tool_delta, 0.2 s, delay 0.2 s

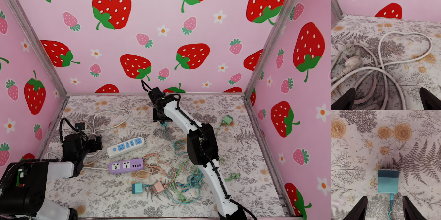R -13 818 635, 0 91 41, 100 0 2, 54. L -371 815 510, -4 48 88, 100 -6 7, 95. Camera 887, 0 76 65, 100 0 0

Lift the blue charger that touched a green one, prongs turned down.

R510502504499503501501 L500500500500500500500
